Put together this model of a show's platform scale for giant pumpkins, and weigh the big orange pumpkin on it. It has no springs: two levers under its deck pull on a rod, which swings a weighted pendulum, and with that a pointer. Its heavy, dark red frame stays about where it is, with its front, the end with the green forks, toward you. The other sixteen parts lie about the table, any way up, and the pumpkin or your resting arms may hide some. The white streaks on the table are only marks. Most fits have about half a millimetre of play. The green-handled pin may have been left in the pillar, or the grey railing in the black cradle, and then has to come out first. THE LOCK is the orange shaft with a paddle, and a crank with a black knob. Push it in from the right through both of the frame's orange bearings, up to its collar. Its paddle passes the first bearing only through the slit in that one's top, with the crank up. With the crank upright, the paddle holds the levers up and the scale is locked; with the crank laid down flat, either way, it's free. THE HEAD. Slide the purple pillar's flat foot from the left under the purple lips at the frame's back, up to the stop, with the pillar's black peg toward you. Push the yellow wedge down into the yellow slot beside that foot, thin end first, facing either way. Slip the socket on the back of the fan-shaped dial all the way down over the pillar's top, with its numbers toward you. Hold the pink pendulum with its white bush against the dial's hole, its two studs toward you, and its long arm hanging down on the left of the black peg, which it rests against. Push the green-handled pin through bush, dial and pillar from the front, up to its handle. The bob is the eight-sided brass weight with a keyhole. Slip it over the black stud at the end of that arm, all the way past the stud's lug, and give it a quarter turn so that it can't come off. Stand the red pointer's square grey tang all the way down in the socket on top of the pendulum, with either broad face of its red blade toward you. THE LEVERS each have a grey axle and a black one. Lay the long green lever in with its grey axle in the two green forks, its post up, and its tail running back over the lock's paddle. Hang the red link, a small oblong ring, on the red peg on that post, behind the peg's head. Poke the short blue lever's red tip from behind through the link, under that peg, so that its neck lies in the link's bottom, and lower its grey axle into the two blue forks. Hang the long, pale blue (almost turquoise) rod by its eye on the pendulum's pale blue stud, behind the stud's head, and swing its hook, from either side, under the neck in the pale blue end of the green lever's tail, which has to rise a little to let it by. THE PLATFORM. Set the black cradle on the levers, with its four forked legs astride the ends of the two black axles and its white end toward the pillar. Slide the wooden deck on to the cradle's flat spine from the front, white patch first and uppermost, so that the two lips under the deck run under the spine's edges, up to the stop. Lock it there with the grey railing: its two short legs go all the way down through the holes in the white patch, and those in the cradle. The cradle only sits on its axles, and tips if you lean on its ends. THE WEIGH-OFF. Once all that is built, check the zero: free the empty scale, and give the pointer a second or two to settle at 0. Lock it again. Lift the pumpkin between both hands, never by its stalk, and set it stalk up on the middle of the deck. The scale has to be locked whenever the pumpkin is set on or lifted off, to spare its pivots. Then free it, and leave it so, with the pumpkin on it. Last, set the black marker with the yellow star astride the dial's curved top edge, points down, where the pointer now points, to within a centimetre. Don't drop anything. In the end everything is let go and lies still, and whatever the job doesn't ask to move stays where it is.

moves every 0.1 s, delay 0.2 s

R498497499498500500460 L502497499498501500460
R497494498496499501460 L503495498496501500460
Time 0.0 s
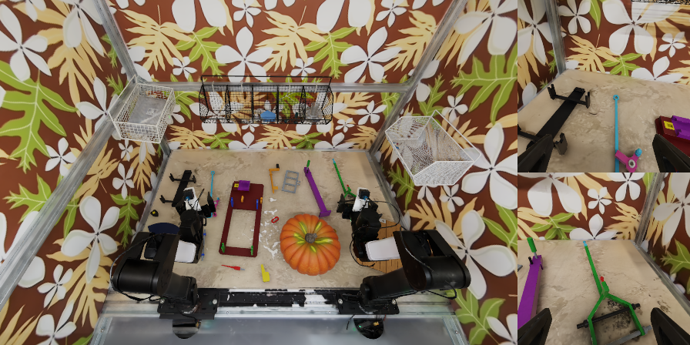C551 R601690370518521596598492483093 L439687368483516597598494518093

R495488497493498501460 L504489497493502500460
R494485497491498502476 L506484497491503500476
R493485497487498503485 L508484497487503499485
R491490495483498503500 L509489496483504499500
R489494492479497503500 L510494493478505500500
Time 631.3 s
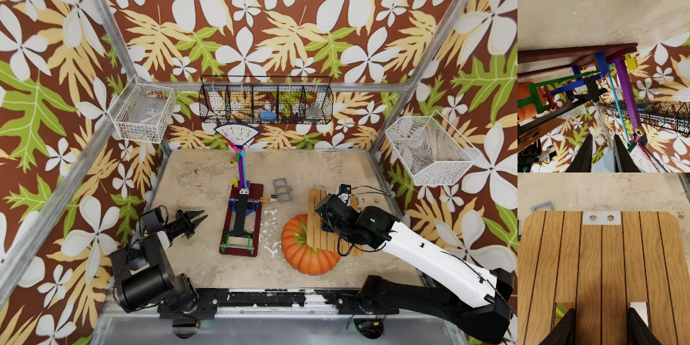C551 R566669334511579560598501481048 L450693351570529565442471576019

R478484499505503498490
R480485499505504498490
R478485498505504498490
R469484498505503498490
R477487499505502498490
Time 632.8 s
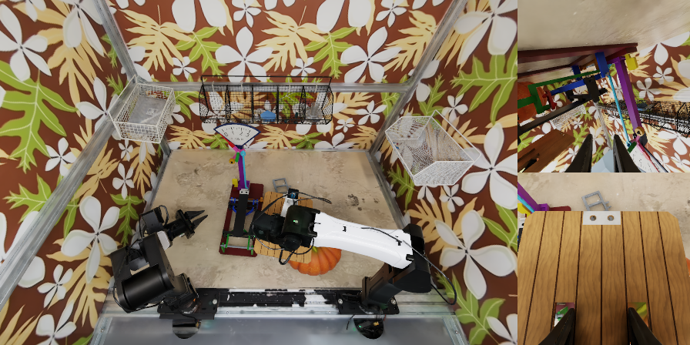C551 R521667327508579560598503483048 L450693351570529565442471576019

R467494497505499497490
R478495498505499496490
R480498497505500495490
R479498497505500495490
R469499496505499496490
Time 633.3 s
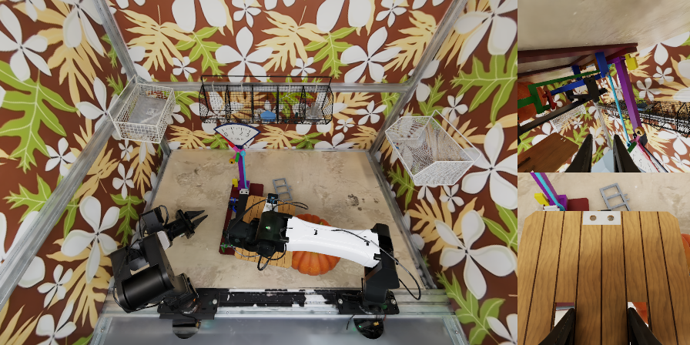C551 R509669325507579560599503484048 L450693351570529565442471576019

R480500498505499495490
R482502497505498495490
R481503497505498495490
R471505496505498496490
R480504497505498495490
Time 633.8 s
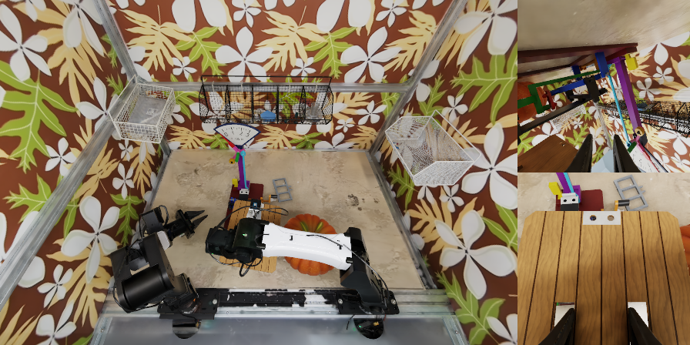C551 R496672322506579561599504486048 L450693351570529565442471576019

R484510497505498494490
R486513498505497494490
R482512498506497496490
R486519499506496495490
R491521500506496496490
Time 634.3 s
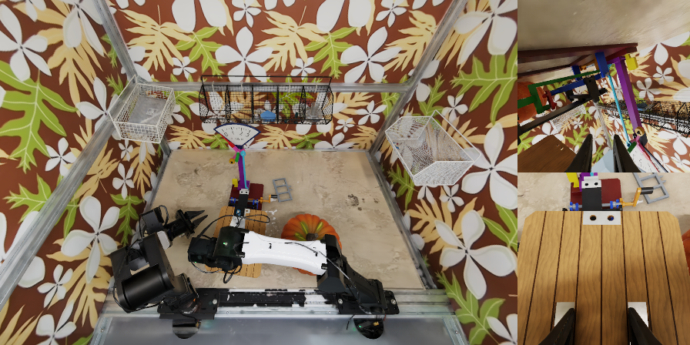C551 R484679320504579561599503489048 L450693351570529565442471576019

R496514502506497497490
R499513506505498497490
R500509508506498498490
R502510508505499498490
R503507509505499497490
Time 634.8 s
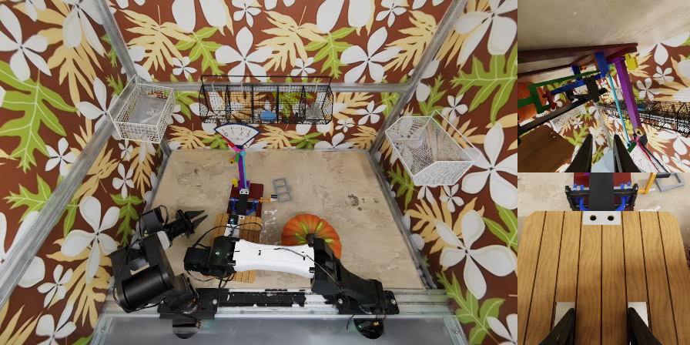C551 R481689318504579561600502491048 L450693351570529565442471576019

R502498509506499499490
R502496509506499499490
R505498510505499497490
R505496511505499498490
R505496512505498498490
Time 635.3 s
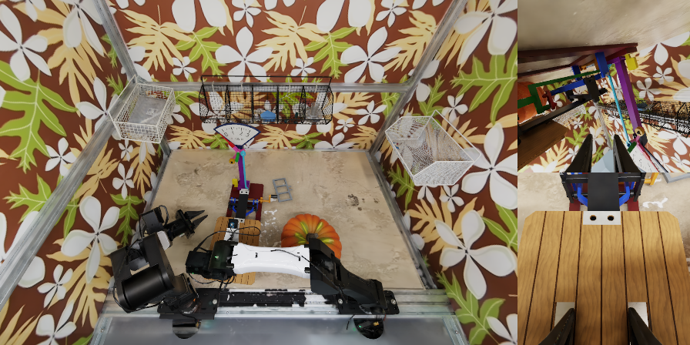C551 R481695318504579561600502491048 L450693351570529565442471576019

R506498512505499497490
R505495510503499498490
R505494508
R505494507
R505494506
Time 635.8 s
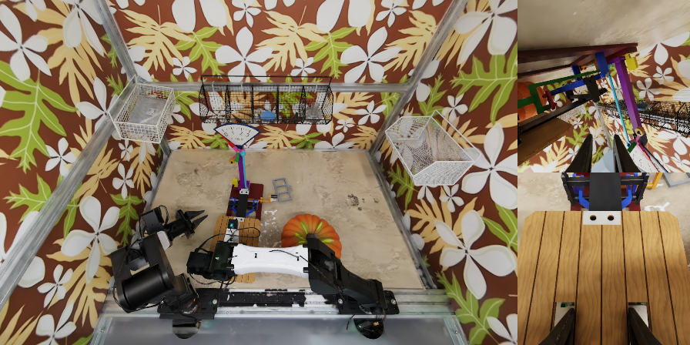C551 R481696320504577564600502492048 L450693351570529565442471576019

R505494506
R505494506
R505494505
R505493503
R504493501
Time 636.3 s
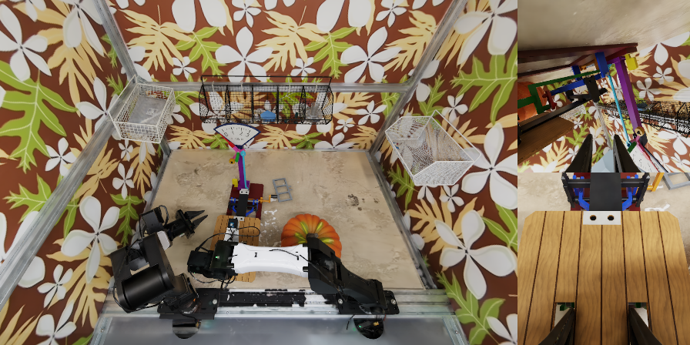C551 R481696321504576564600501492048 L450693351570529565442471576019

R502494499
R501494498
R501495498
R501496499
R501497500
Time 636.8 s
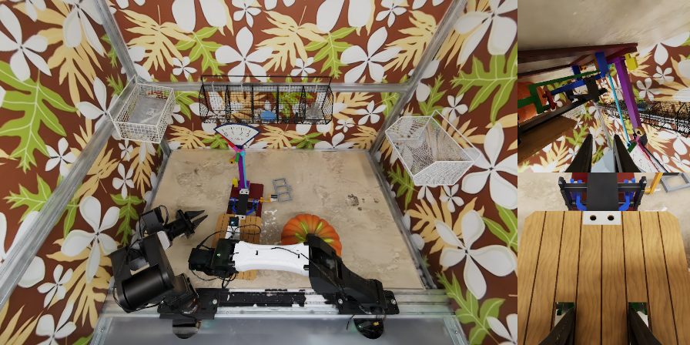C551 R482696322505576564600501492048 L450693351570529565442471576019

R500498500
hold
hold
hold
hold
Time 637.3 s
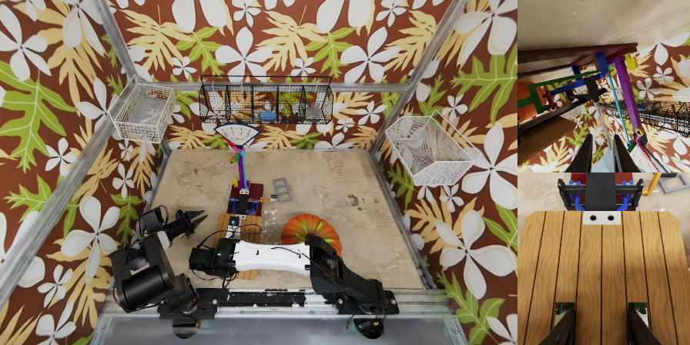C551 R483695322505576564600500492048 L450693351570529565442471576019

R499500502
R499500502
R499501502
R499502502
R499503502501499500490
R499503502
R499503501
R500503501
R500502501
R500502501
hold
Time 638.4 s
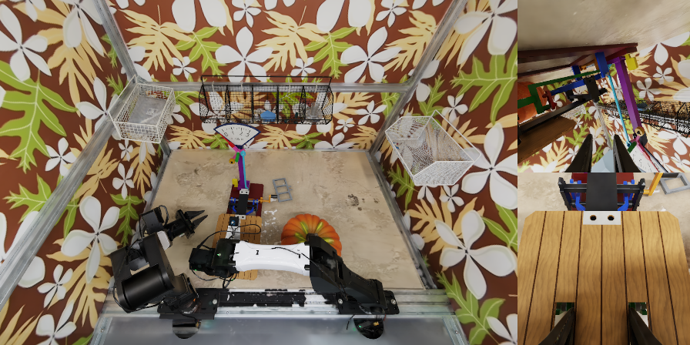C551 R483696322505576565600499493048 L450693351570529565442471576019

hold
hold
hold
hold
hold
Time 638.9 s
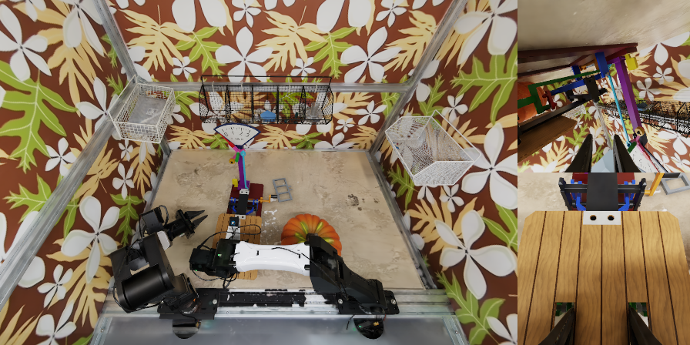C551 R482696322504576565600500493048 L450693351570529565442471576019

R501500506
R501501511
R501501515
R501501518
R501501519
R500500517
R500500515
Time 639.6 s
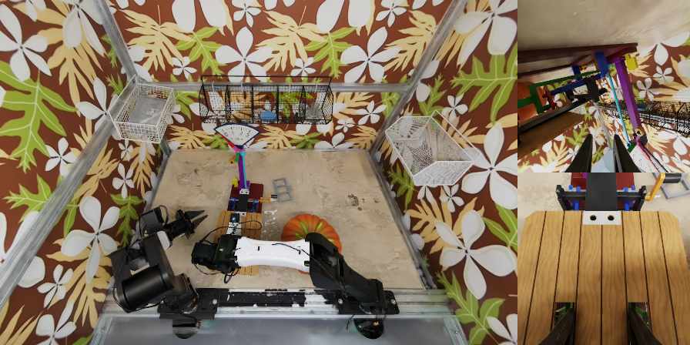C551 R483696327505576565600500493048 L450693351570529565442471576019

R500500514
R499501512
R499501510
R499501509
R499501508
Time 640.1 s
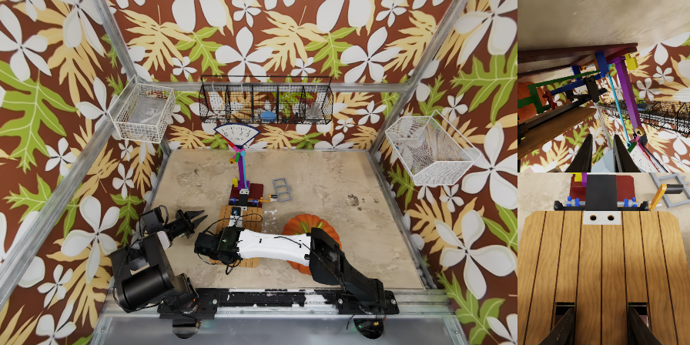C551 R483696333505575566600500493048 L450693351570529565442471576019

R499501509
R499502509
R499502509
R499502509
R499502506
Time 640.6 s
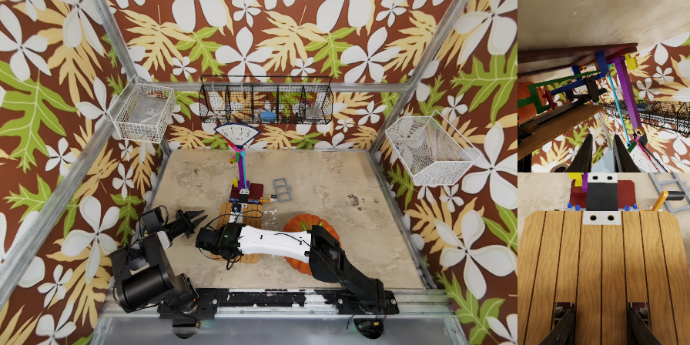C551 R484696336505575566600500493048 L450693351570529565442471576019

R499502504
R499502502
R499502501
R499502501
R499503501
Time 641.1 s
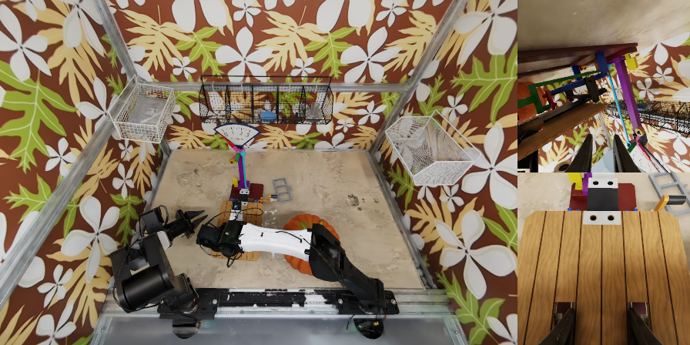C551 R484696337505575566600500493048 L450693351570529565442471576019

R499503501
R499502500
R499502499
R499502498
R499502498
R499502499
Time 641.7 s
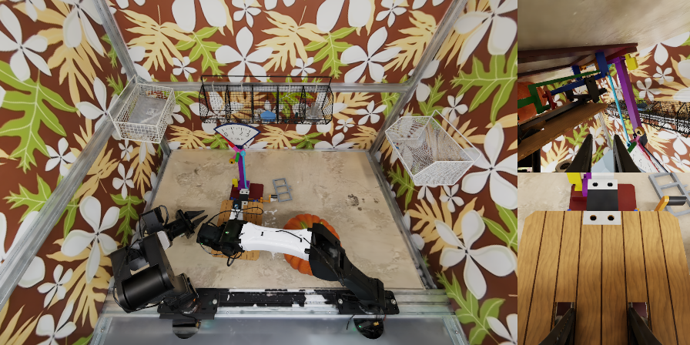C551 R484696338505575566600500493048 L450693351570529565442471576019

R499501499
hold
hold
R500501504
R501501508
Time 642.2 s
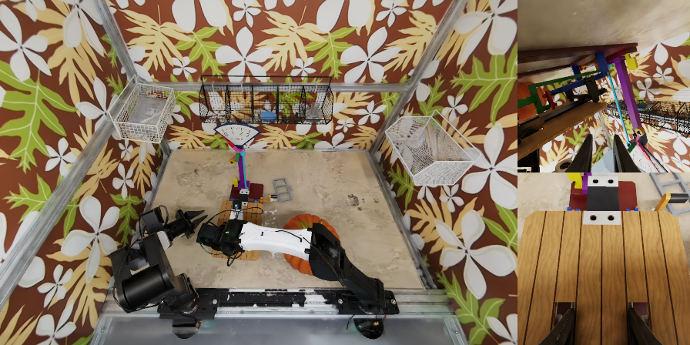C551 R484696338504576565600500493048 L450693351570529565442471576019

R501501513
R501501516499501500490
R502500519
R502501520
R502504520
R502504523
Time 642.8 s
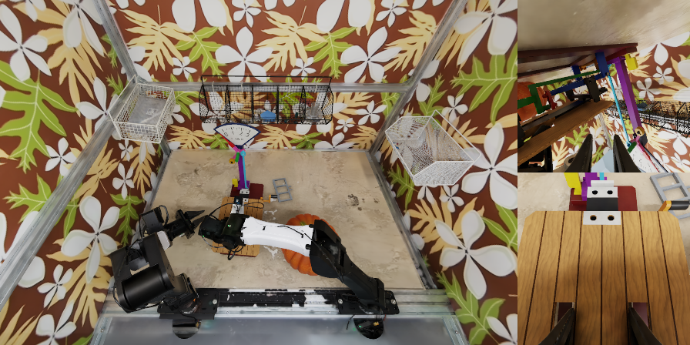C551 R484695342504577563600501493048 L450693351570529565442471576019

R501505519
R502507519
R503507522503501498490
R503508522504502498490
R503507524504502498490
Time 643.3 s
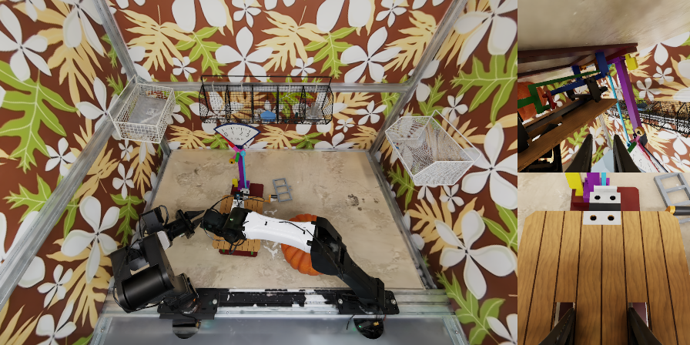C551 R484694345502579561600501495048 L450693351570529565442471576019

R504507525505503498490
R503507522505503498490
R504507524505503498490
R504507527505503498490
R504507527506503498490
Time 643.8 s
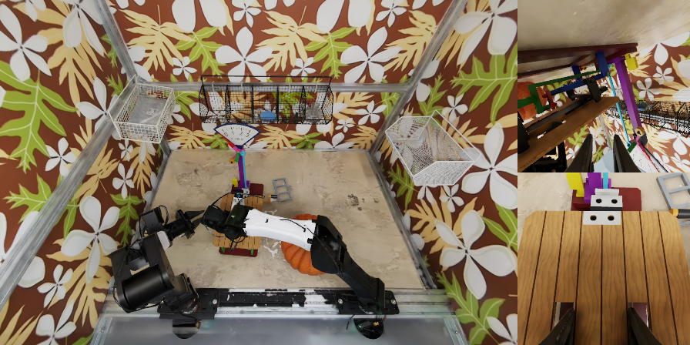C551 R484694346502580560600502495048 L450693351570529565442471576019

R504507526506503498490
R504508526507503498490
R504508526507503498490
R504507526507503498490
R504508526507503498490
R503507525507503498490
R503507525507503498490
R503507525507503498490
R503507525507503498490
R503507525507503498490
R503507525507503498490
R503507525507503498490
R503507525507503498490
R500500500500500500490
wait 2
R501500502
R500501500
R499501499
R499502498501500500490
R499502498
R499502498502500499490
R499503498
R499503498
R500504498503501499490
R500504498503501499490
R500504498504501499490
R500505497504501499490
R500505497504502499490
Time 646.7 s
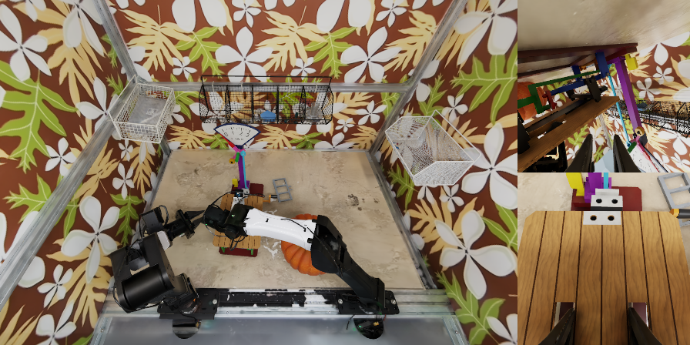C551 R484694346501580560600501496048 L450693351570529565442471576019

R500504498503502499490
R501503499502502499490
R501503498503502499490
R501504498503502499490
R501505498503502499490
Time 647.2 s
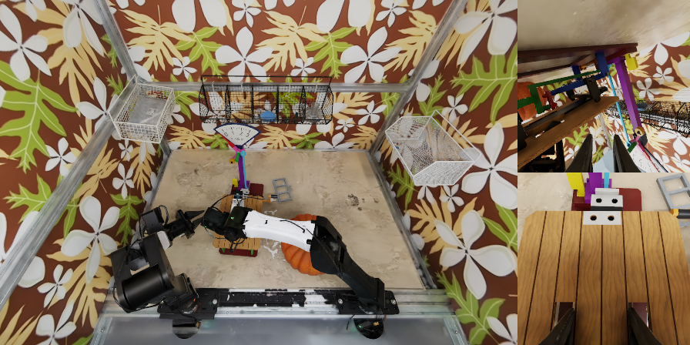C551 R484695346502579562600501496048 L450693351570529565442471576019

R501505498503502499490
R501505498
R501505499
R500505499
R500504499
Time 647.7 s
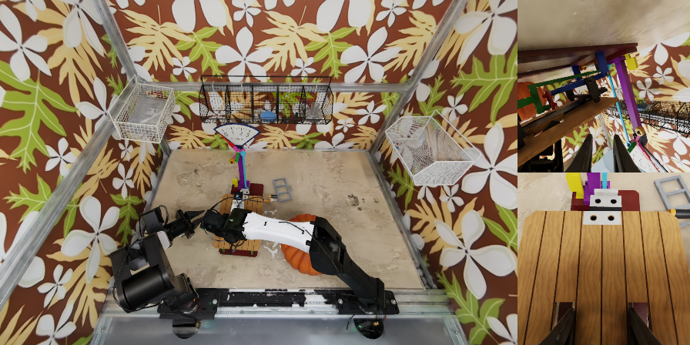C551 R484695345503577564600501494048 L450693351570529565442471576019

R500503499
R500501497
R500501497
R500501497
R501501498
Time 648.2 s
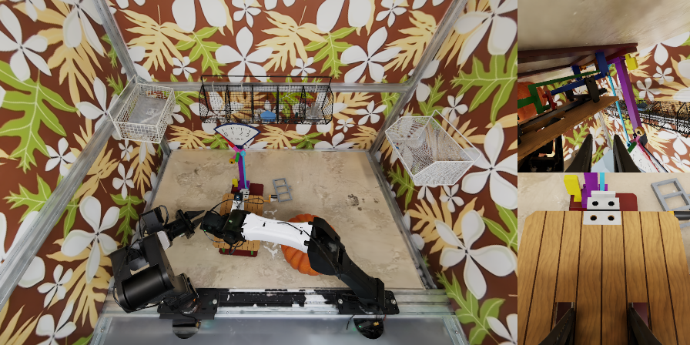C551 R484696346504576565600500493048 L450693351570529565442471576019

R500501497
R500501498
R500501497
R500501498
R500501498
hold
hold
R499500498
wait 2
R500500499499500500514
R500500499499500500509
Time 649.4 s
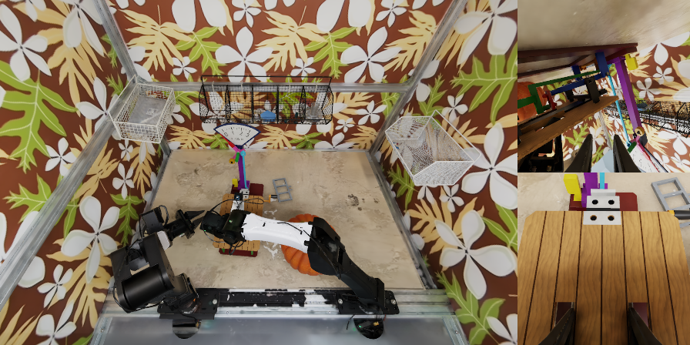C551 R484696346504576565600500493048 L450693351570529565442471576019

R500500499499500500507
hold
R501498501
R500498501
R500498501
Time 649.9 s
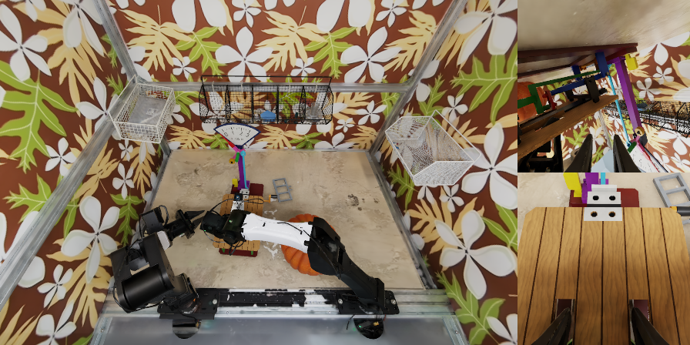C551 R484697345504577564600500494056 L450693351570529565442471576019

R500498502
R499498502
R499498502
R499498501
R499498502
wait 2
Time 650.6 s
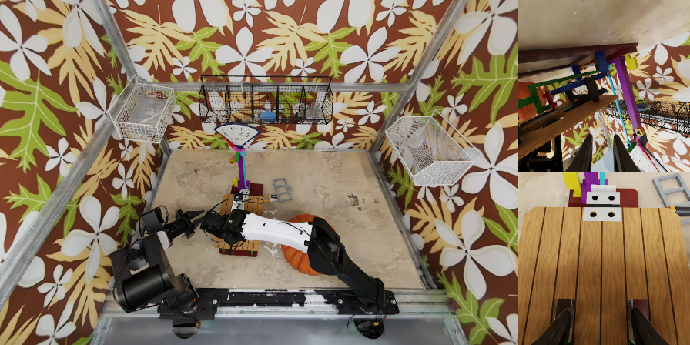C551 R484697345504577564600500494056 L450693351570529565442471576019

hold
hold
hold
hold
hold
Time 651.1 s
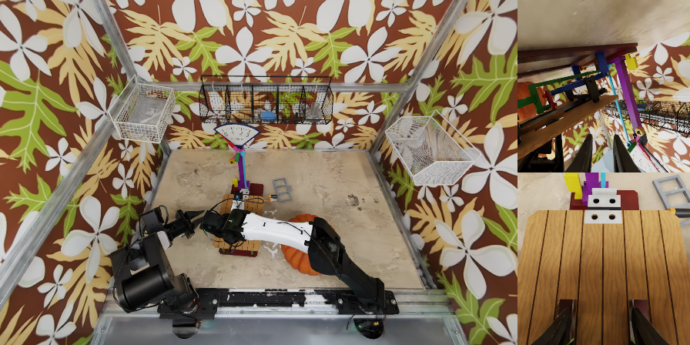C551 R484696346504577564600501493056 L450693351570529565442471576019

hold
R501503502
R503504504
R503505504
R503506504
R503507505
R503505507
R502504508
R502504508
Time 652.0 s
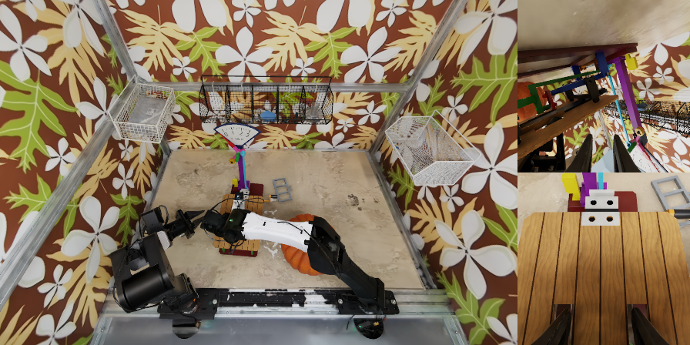C551 R484696347504576564600501492056 L450693351570529565442471576019

R502505508
R501505509
R501505508
R501505506
R500504503
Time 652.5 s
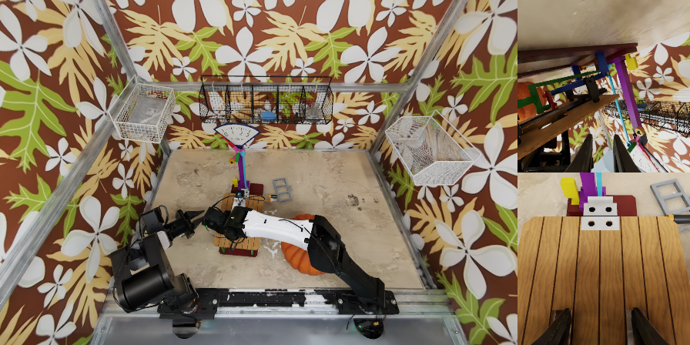C551 R485696349505576565600501492056 L450693351570529565442471576019

R499504502
R499504502
R499504502
R499504502
R500503501
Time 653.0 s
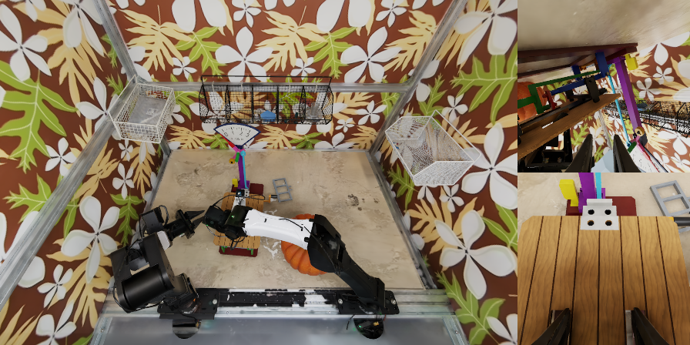C551 R485697350505576565600500493056 L450693351570529565442471576019

R500503500
R500503499
R501503498
R501503498
R501503498
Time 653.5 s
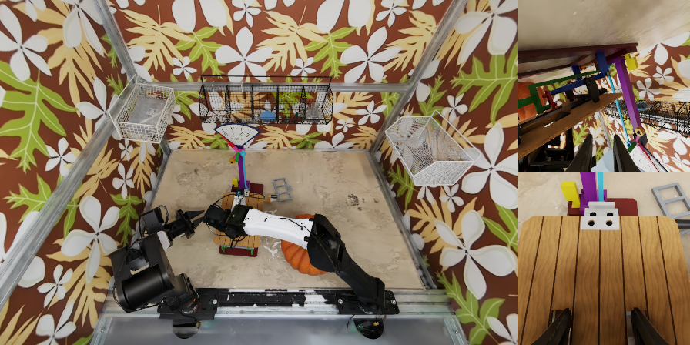C551 R485697351504576565600500493056 L450693351570529565442471576019

hold
hold
hold
hold
R499499502
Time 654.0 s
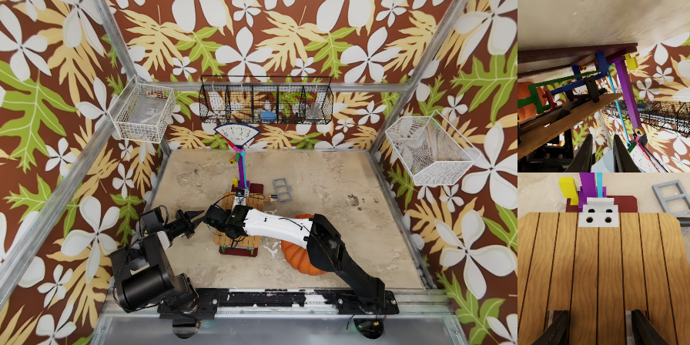C551 R485698351504577564600500493056 L450693351570529565442471576019

R499499504
R499499507500500501500
R499499509
R499499510
R499498510
R500498509
R500497509
R500497509
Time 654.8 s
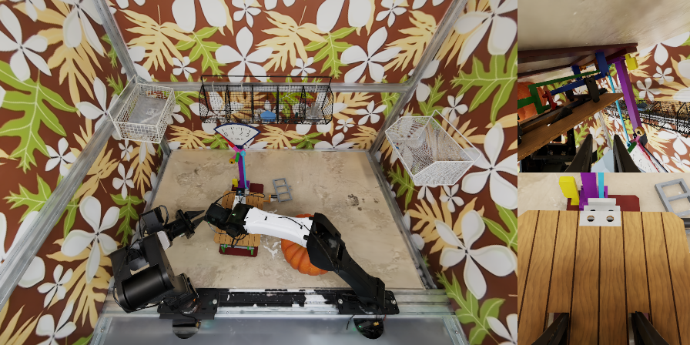C551 R485698352503577563600501494056 L450693351570529565442471576019

R500496509
R501496509
R501496508
R501496507
R501496507
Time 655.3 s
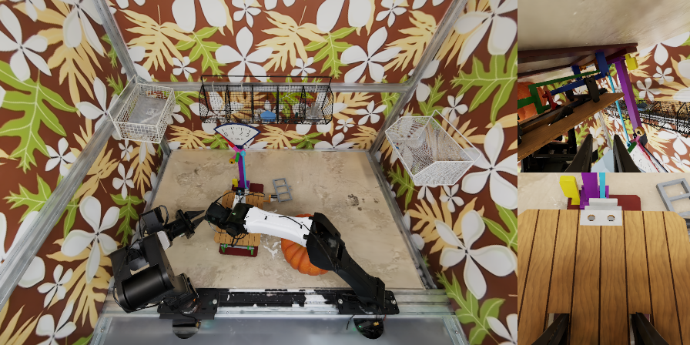C551 R485699352503577563600501494056 L450693351570529565442471576019

R501496506
R500497504
R500497501
R499497500
R499497500
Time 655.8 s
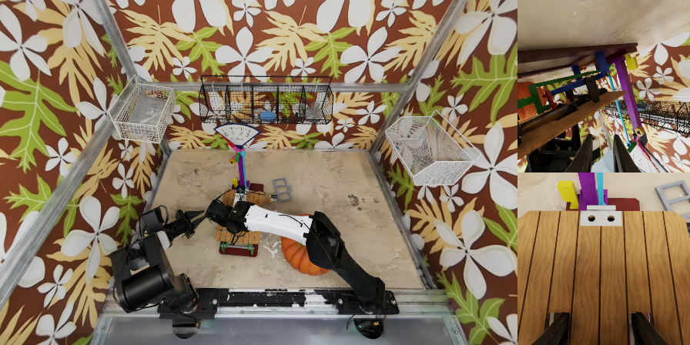C551 R485698354504577563600501493056 L450693351570529565442471576019

R499497500
R500497500
R500497500
R500497499
R500498500
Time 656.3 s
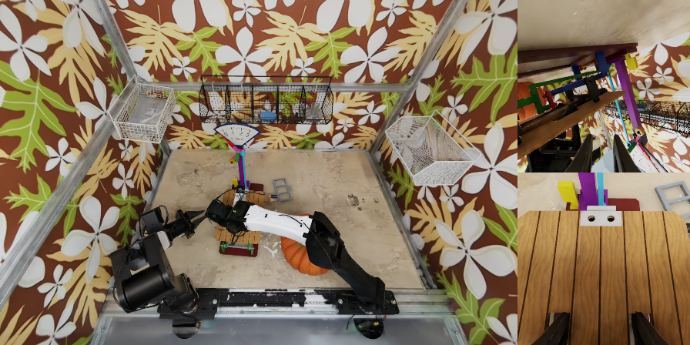C551 R485698354504577563600501493056 L450693351570529565442471576019

R500498500
R500498500
R500498500
R500498501
R501498501
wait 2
R499499496
R497498492
R498498491500499500500
R498498490
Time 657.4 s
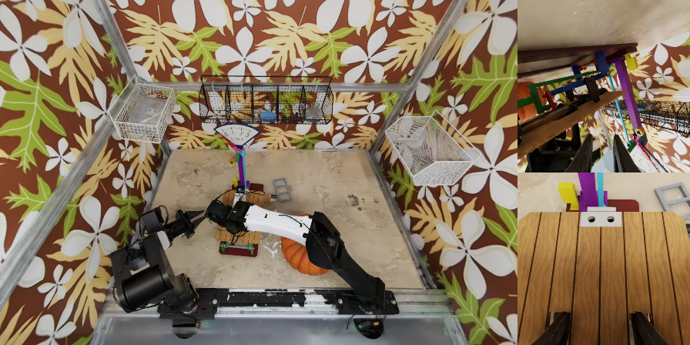C551 R485698354504577564600500493056 L450693351570529565442471576019

R498496489
R498494489
R498491488497500501500
R498487488497500502500
R498488490497500502500
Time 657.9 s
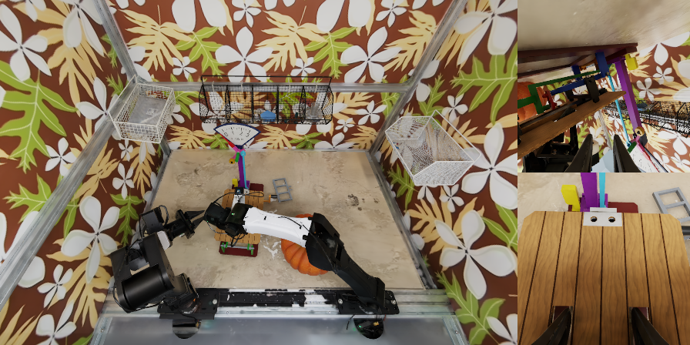C551 R485697353505575566600498494056 L450693351570529565442471576019

R499495491497500502500
R500497492497500502500
R499497493497500502500
R499497493497500502500
R499497493497500502500
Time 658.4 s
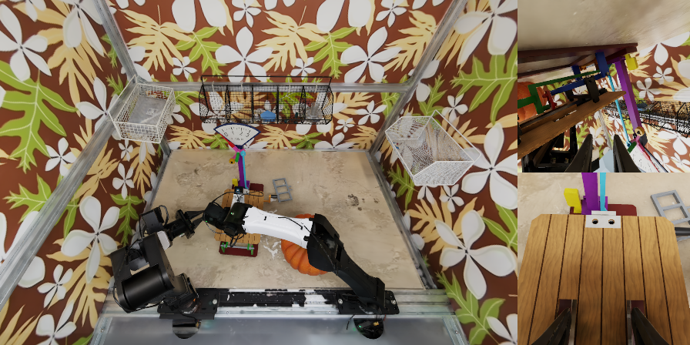C551 R485695352505575566600499494056 L450693351570529565442471576019

R498497494497500503500
R497497495497500503500
R497497496497500503500
R498496497498500502500
R498497498
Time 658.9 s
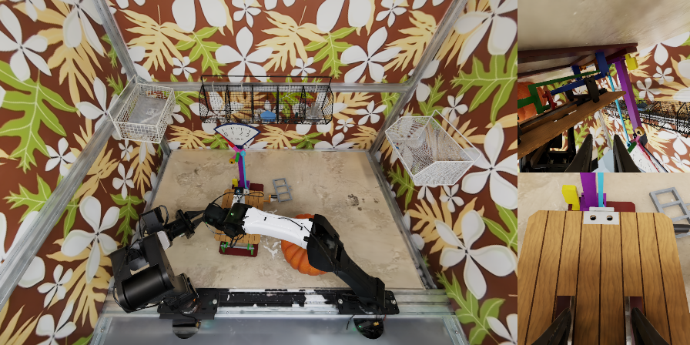C551 R485695351505576565600499493056 L450693351570529565442471576019

R499498499
hold
hold
hold
R500490499
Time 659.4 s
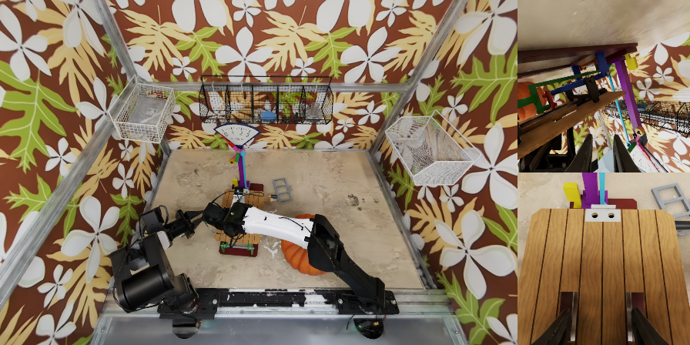C551 R484694350504577564600500493056 L450693351570529565442471576019

R500481497
R503472500
R508469504500501500500
R518471513
R525472522499501497500
R530478530498498496500
